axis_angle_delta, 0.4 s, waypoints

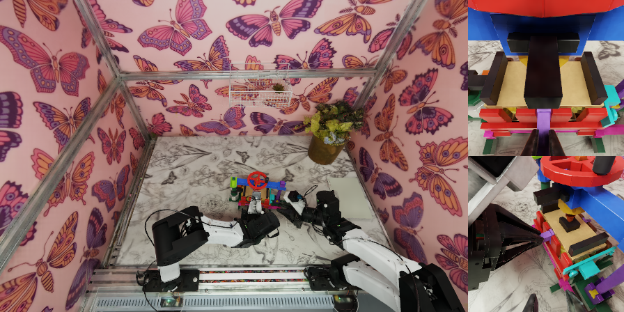R 231 -119 120, 46 79 -41, 87 -50 0, 23. L 262 -18 80, 87 -13 -48, -15 -99 0, 12. Camera -120 61 885, 63 1 -78, -1 -100 -2

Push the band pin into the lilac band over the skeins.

right position: 0.0 0.0 0.0; rotation: 0.46 -0.89 -0.03 0.1; gripper: 2.3
left position: 0.1 0.0 0.0; rotation: 0.10 0.08 0.99 0.6; gripper: 2.4
